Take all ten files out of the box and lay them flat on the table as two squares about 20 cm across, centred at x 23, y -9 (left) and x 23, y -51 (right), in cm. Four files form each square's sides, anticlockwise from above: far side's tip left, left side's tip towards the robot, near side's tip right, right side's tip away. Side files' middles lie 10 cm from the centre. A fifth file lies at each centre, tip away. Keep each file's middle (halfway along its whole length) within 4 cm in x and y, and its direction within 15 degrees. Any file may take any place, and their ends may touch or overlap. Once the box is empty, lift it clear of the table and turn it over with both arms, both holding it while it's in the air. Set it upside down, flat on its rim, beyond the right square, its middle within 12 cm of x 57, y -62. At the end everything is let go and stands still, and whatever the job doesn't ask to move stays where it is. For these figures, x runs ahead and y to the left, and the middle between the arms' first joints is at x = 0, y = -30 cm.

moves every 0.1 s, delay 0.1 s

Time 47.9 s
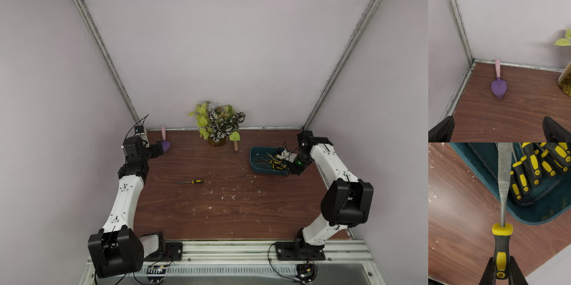C549 R601691365500600509574494567014 L426655386487543589599499515093

R492508459498521502490
R492509458498520502490
R492509458497520502490
R492512456496520502490
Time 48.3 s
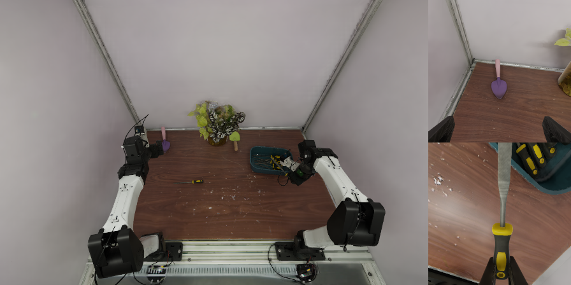C549 R599691350500599510587495549014 L426655386487543589599499515093

R492514455495520502490
R493522457495520502490
R494528459494520502490
R496537467494520501490
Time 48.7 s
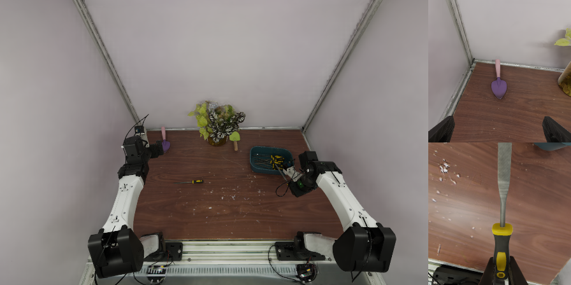C549 R596693336500599510594497533014 L426655386487543589599499515093

R497542475495521501490
R498543484497521501490
R500539491499519500490
R500532497501516500490
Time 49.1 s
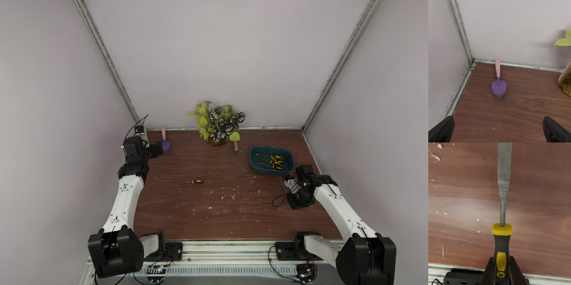C549 R595705326499600504599500514014 L426655386487543589599499515093

R501522501501511500490
R501519501501507499490
R501519500500505499490
R501520497499503499490
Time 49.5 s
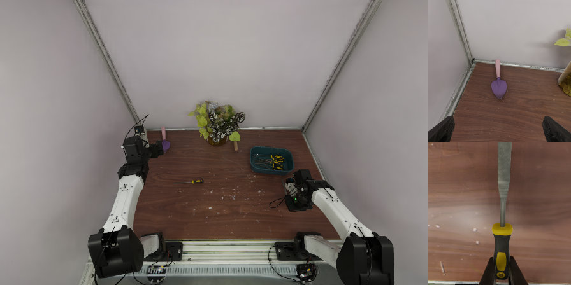C549 R595711326499600506600501504014 L426655386487543589599499515093

R501519496
R501517496
R501517496499502499490
R501517496
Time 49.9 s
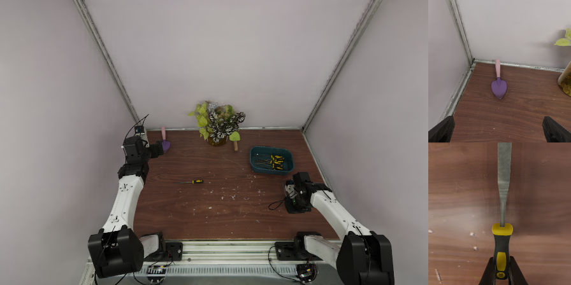C549 R595714325499600506600501502014 L426655386487543589599499515093

R501516496
R501513496
R501510497
R501509497
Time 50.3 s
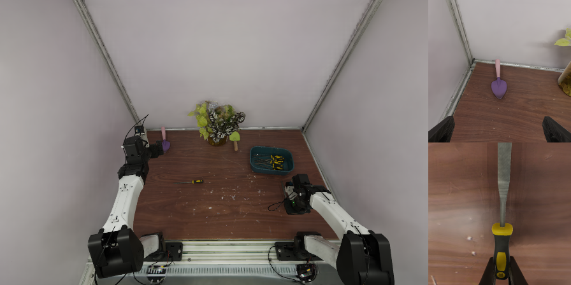C549 R595716325499600506600501501014 L426655386487543589599499515093

R501508496
R501508495
R501509495497500499490
R501507496
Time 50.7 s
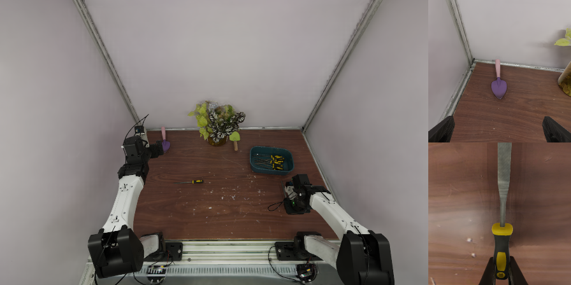C549 R595717325499600507600501501014 L426655386487543589599499515093

R501505497
R501503499
R501502499
hold
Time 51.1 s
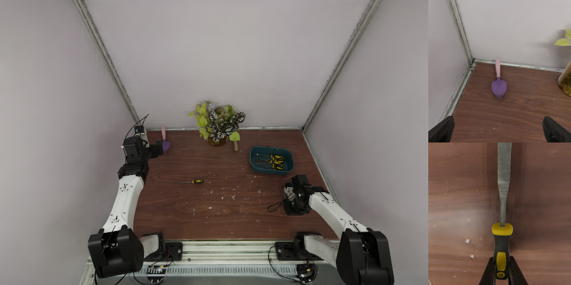C549 R595718324499600505600501501014 L426655386487543589599499515093

hold
R501500499500500500525
R501500499500500500525
R501500499500500500520
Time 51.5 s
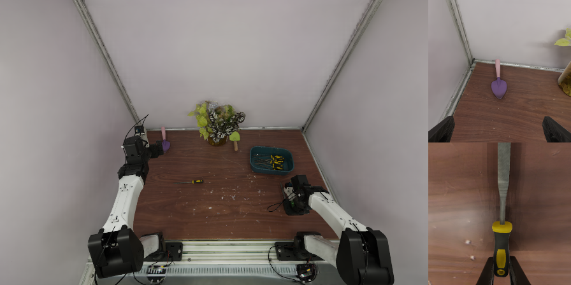C549 R595719325499600505600501501018 L426655386487543589599499515093

hold
hold
hold
R500484500500501500500
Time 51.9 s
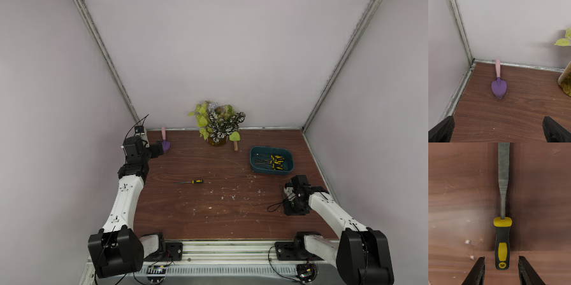C549 R595719324499600505600501501037 L426655386487543589599499515093

R500468500500502500500
R500456504500511499500
R500451507501519499500
R501458508499525499500
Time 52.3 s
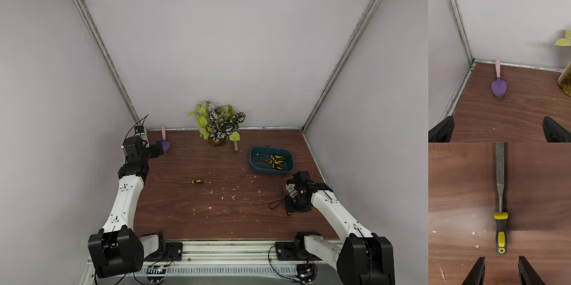C549 R595712326499600507600501499037 L426655386487543589599499515093

R500464510497528500500
R500472518497530500500
R500478526497531500500
R500485531498531499500
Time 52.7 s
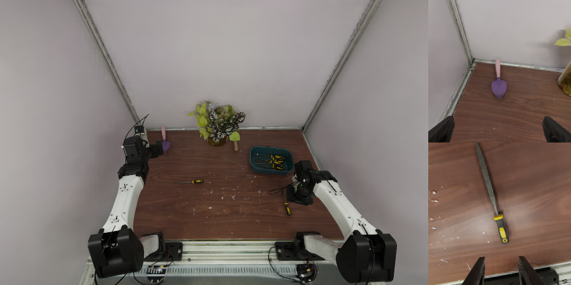C549 R595699332501600507596501471037 L426655386487543589599499515093

R501489535500531499500
R500493536501531499500
R500495538502531498500
R500495542503531498500
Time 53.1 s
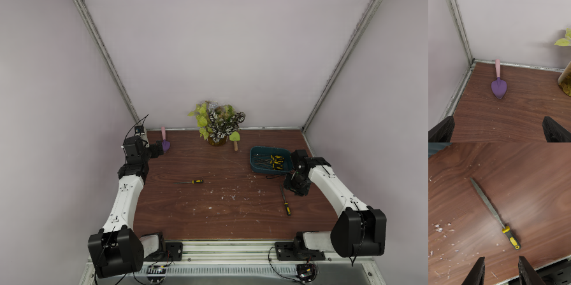C549 R595697343503600504583500444037 L426655386487543589599499515093

R500496544504531498500
R501496544505531498500
R501497543505531498500
R501498543505531498500
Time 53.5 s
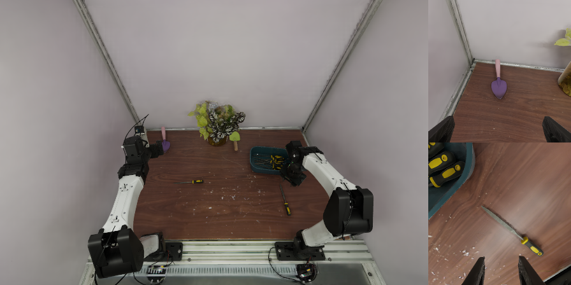C549 R594697355505600504563500423037 L426655386487543589599499515093

R501499543505531498500
R500500542504531498500
R500500541504531498500
R500501541504531498500
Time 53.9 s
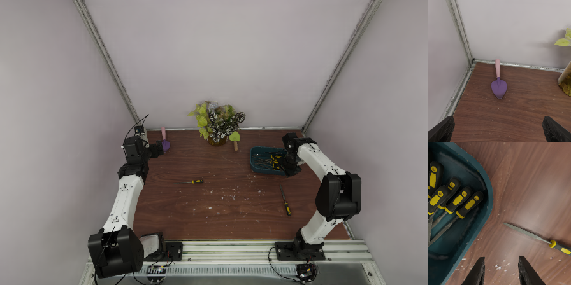C549 R594698368507600506538503408037 L426655386487543589599499515093

R501502538503531497500
R501504536503531497500
R501505535502531497500
R502503521501522498500
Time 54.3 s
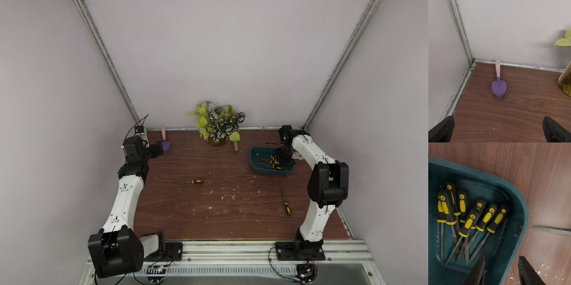C549 R594699380509599508513507401037 L426655386487543589599499515093

R502503519500521498500
R502503516500519498500
R502503521501519497500
R502505512499514497500
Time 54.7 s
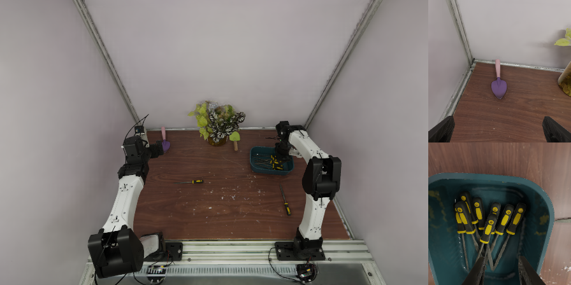C549 R594700390511599509489510401037 L426655386487543589599499515093

R502505508498512497500
R501503507498511498500
R501503509499510498500
R501504508499509497500
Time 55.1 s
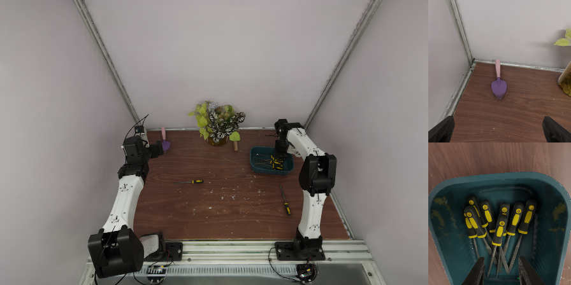C549 R594700394512599509477512403037 L426655386487543589599499515093

R501504506498508497500
R501504506498508497500
R501504506498508497500
R501504503498506498500
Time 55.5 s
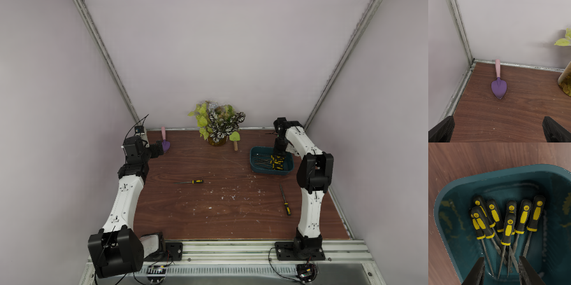C549 R594701397512599510470513405037 L426655386487543589599499515093

R501504500498504498500
R500504498497502498500
R500504498497501497500
R500504498497501497500
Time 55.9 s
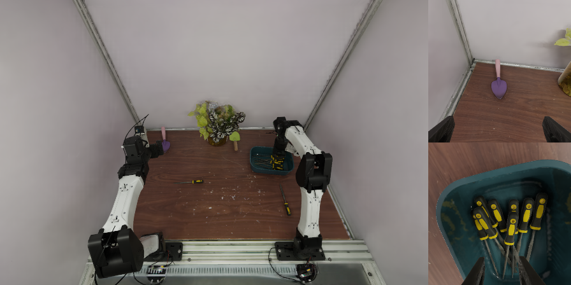C549 R594701398513599509466513407037 L426655386487543589599499515093

R501503499497500497500
R501503499
R501501498
R501500498
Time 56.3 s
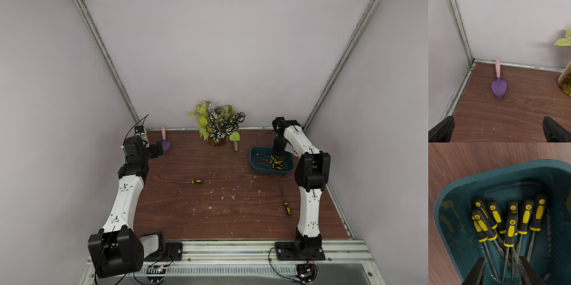C549 R594702398515599507466512407037 L426655386487543589599499515093

hold
hold
hold
hold
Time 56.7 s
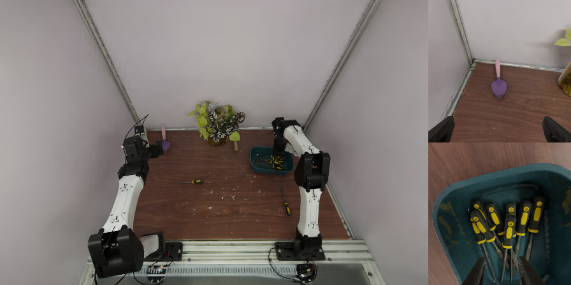C549 R594702398516599506466511407037 L426655386487543589599499515093

R503506498496499495492
R507512496492498490492
R508521494490498488495
R508526491490498489500
R507519491493499492500
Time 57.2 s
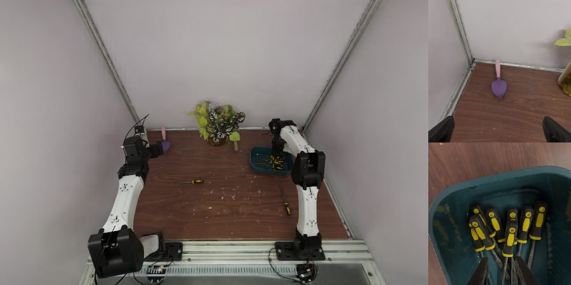C549 R595706398523597501469508405030 L426655386487543589599499515093

R506515492495500495500
R505515492495500497500
R504517493494500498500
R503518493494500498500
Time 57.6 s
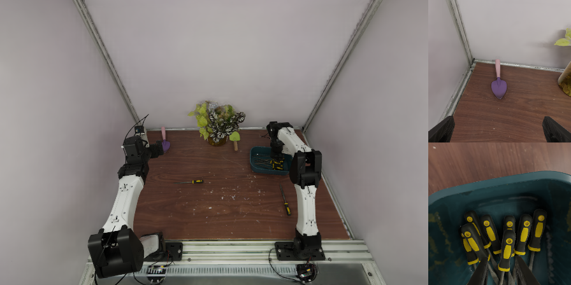C549 R596710397528596497470506405030 L426655386487543589599499515093

R502514494495500499500
R502510495496500499500
R502509495497500499500
R502511494496500499500
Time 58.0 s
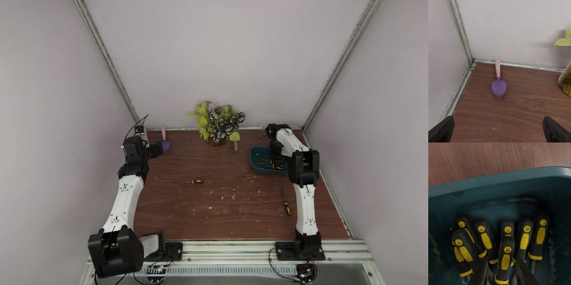C549 R596713396529596494470503405030 L426655386487543589599499515093

R502512494496500499500
R502511494496500500500
R502508495497500500500
R501506495
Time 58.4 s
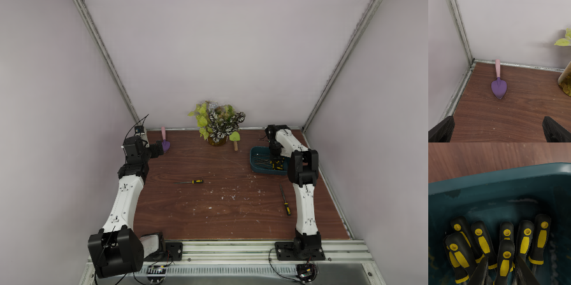C549 R597715396529595492470501405030 L426655386487543589599499515093

R501505495
R501505495
R501505495
R501504497
R501502499
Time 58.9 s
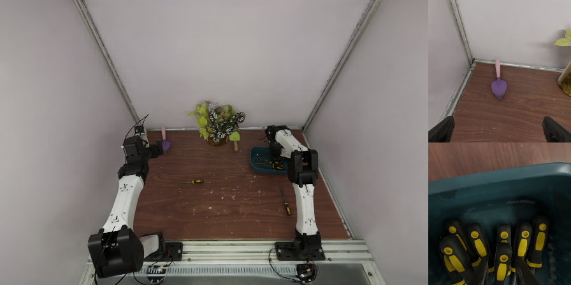C549 R597716395529595491470500405030 L426655386487543589599499515093

hold
R501501500500500500470
R501501500500500500470
R500500499500500500486
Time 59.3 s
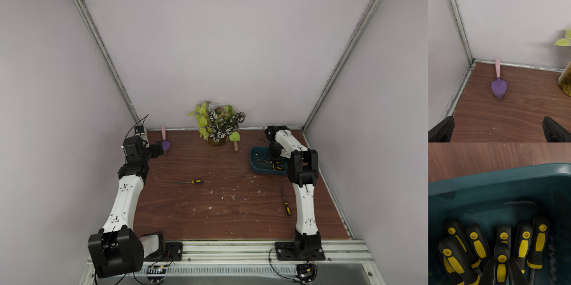C549 R597716395529595491470500405014 L426655386487543589599499515093

R500500499500500500487
R501500499499500500487
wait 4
R497477500503500507490
R495455501506500513490
R490439501509495513490
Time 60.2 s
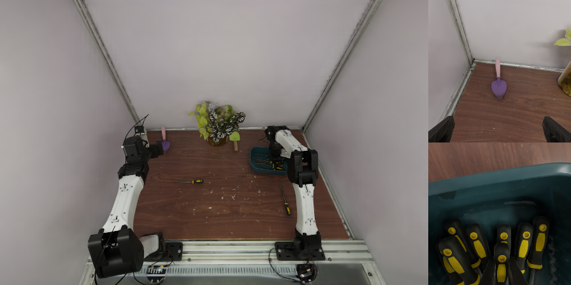C549 R597716394528596490470499405014 L426655386487543589599499515093

R489425503514490511490
R481426498513482508490
R476436494510477506490
R469458486504473505490
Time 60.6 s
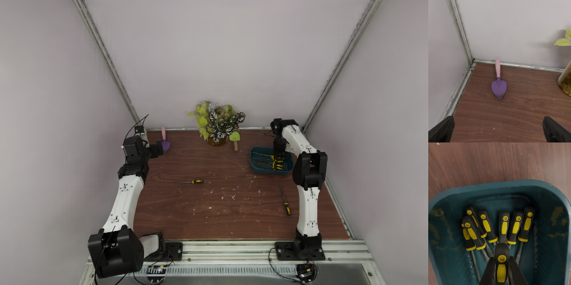C549 R595700394520598500478504402014 L426655386487543589599499515093

R463475482500471504490
R463485479497471503490
R464485481498472503490
R466484482500472503490
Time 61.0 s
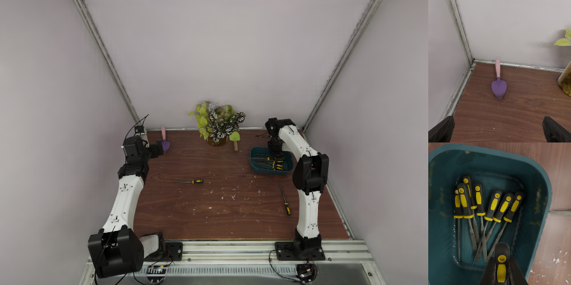C549 R586697389518598500506499400014 L426655386487543589599499515093

R467482482501472503490
R466482484503472504490
R465483487505472505490
R465484487506472505490
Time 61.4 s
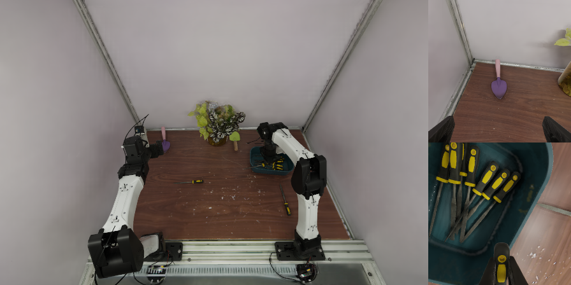C549 R576697381518598498533492406014 L426655386487543589599499515093

R465485488506472506490
R465485490507472506490
R464485490507472506490
R464486490507472506490
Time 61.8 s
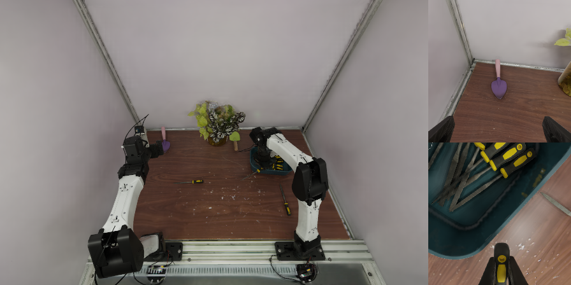C549 R568697374516599501558491419014 L426655386487543589599499515093

R463486490507471507490
R464486490507472507490
R464486490507472507490
R464487489507472507490
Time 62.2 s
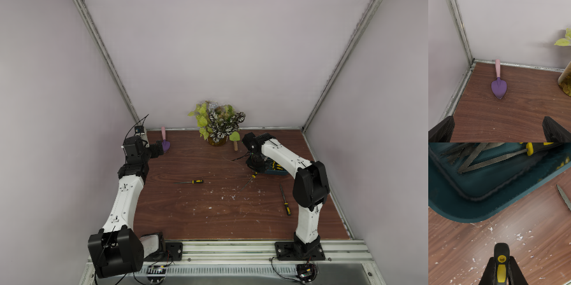C549 R560698369514599504576492435014 L426655386487543589599499515093

R464490489507471507490
R465496489506471507490
R467502490506472507490
R472511493507473507490
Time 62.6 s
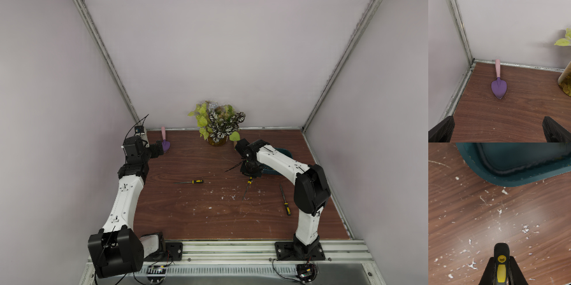C549 R550701362512599507592492462014 L426655386487543589599499515093

R477518495507473508490
R481518501508476509490
R482514507509479510490
R482508512510482510490
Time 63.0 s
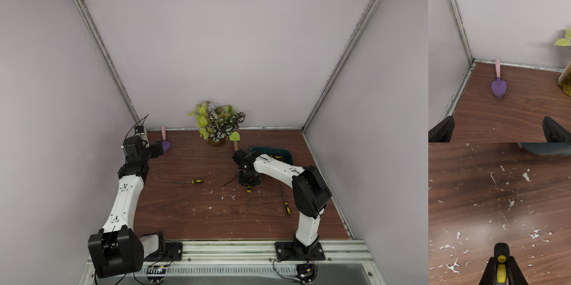C549 R549712356511599506599490486014 L426655386487543589599499515093

R481498513510487510490
R482495513509491510490
R483494511508495509490
R486496508507496508490
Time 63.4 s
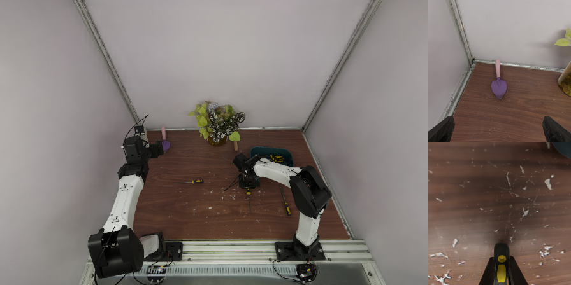C549 R548717357508599510600493497014 L426655386487543589599499515093

R487496507507497508490
R487496507506497508490
R486496508506498508490
R486496508506498507490
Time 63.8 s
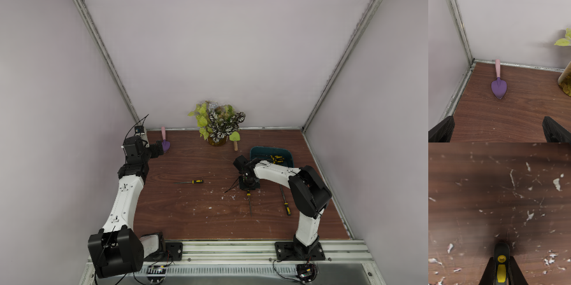C549 R548720357507599510600493499014 L426655386487543589599499515093

R487498507505498507490
R487498507505498507490
R487498507505498507490
R487498507505498507490
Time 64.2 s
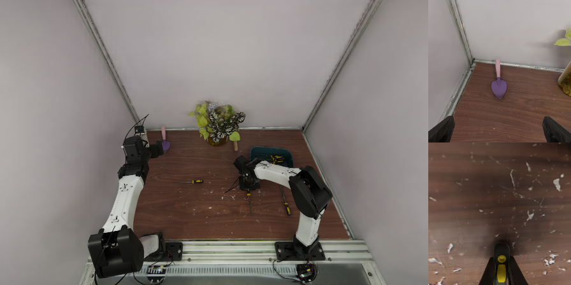C549 R548720357506599511600494499014 L426655386487543589599499515093

R487497507505498506490
R487497507504498506490
R487497507504498506490
R487497507504498506490
R487497507504498506490
R487497507504498506525
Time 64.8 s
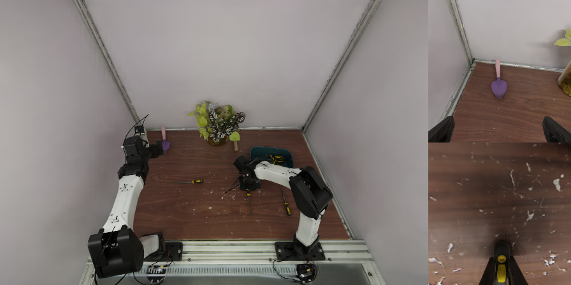C549 R548720357506599512600494499014 L426655386487543589599499515093

R487497507504498506525
R487497507504499506520
R490496505503499505500
R493497503502499503500
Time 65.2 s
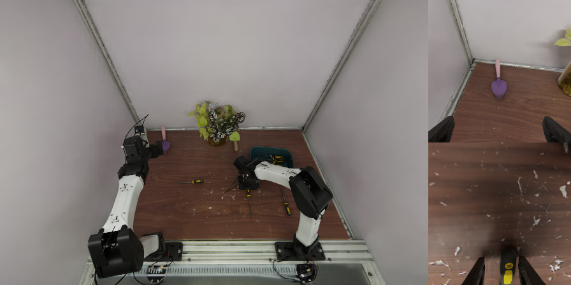C549 R547720358503599514600497500037 L426655386487543589599499515093

R496497501
R498482499
R499466498
R503449501503508499500
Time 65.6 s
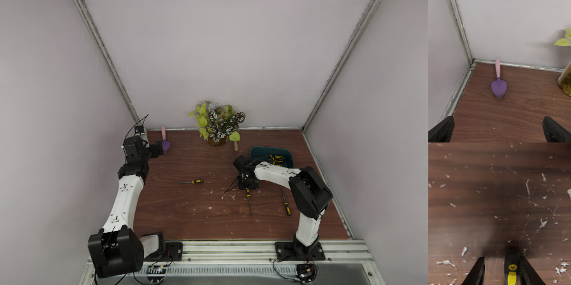C549 R545720358501599514600499501038 L426655386487543589599499515093

R507436506505516498500
R517442510505522497500
R528454512504526494500
R538470514503528493500
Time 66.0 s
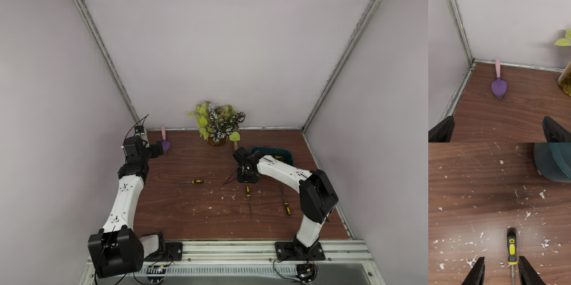C549 R544704361501598519600501490038 L426655386487543589599499515093

R543478519503530492500
R544485523504531492500
R542490526504530493500
R541496526504530492500
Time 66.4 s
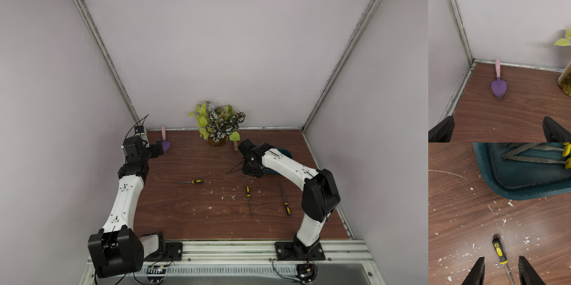C549 R552697366508597521595499468038 L426655386487543589599499515093

R542499526504530492500
R541499527504530492500
R541498528505530493500
R542498529506529492500
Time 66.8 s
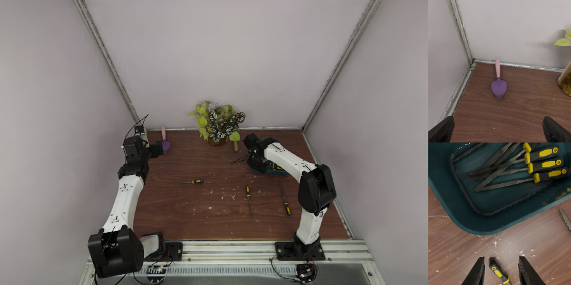C549 R562697374517596521582497443038 L426655386487543589599499515093

R543499527506529492500
R543500527506529491500
R543501527506529491500
R544501527506529491500
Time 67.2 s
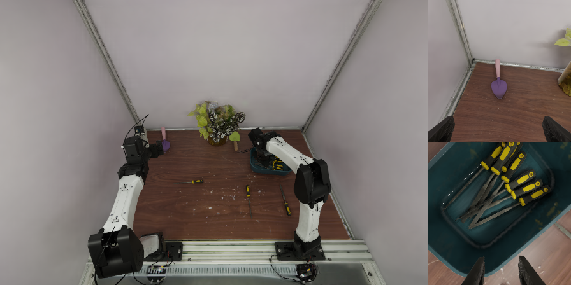C549 R572698385527594520562499421038 L426655386487543589599499515093

R544502526506529491500
R545502525506529491500
R545503524507528490500
R535502514504521491500
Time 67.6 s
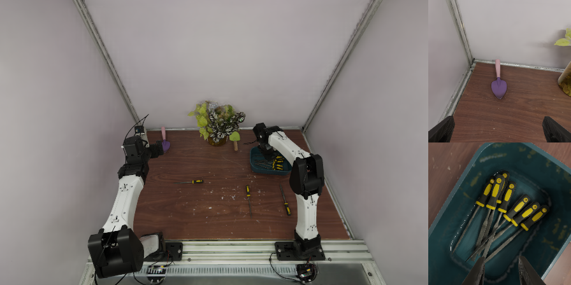C549 R581699394534592519542503409038 L426655386487543589599499515093

R533502511503519491500
R532501510503518492500
R532501513503517492500
R528502507502514492500
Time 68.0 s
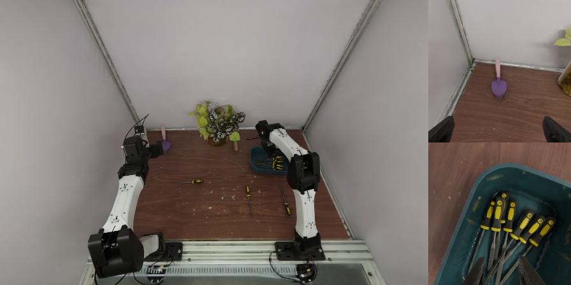C549 R588700401541590517523508403038 L426655386487543589599499515093

R526502504501512492500
R524501502500511493500
R523500505501511493500
R523501504500510493500
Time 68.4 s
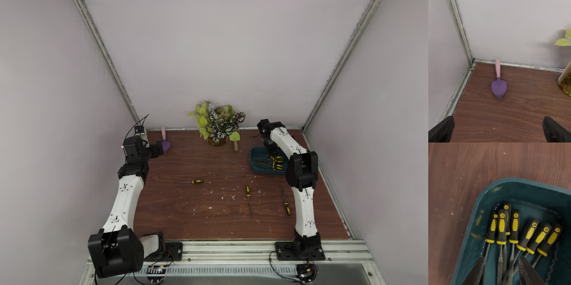C549 R592701404545588516514510402038 L426655386487543589599499515093

R523502501499509493500
R522502500499509493500
R522501501499509493500
R521501501499508493500
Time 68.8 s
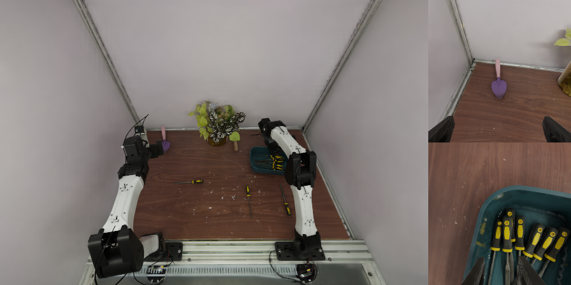C549 R595702406547587515508512401038 L426655386487543589599499515093

R519501499499507494500
R518501495498505494500
R516501495498504494500
R515501495497504494500
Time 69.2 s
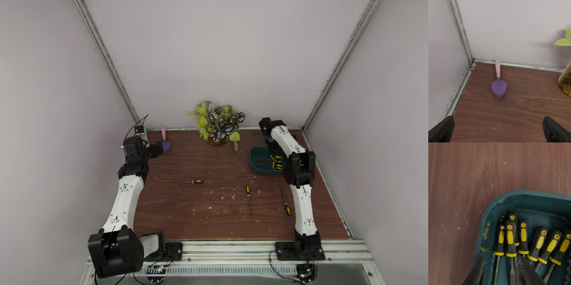C549 R596702407548587514505514401038 L426655386487543589599499515093

R515501495497504495500
R514501495497503495500
R513501496498503495500
R509500497499502497500
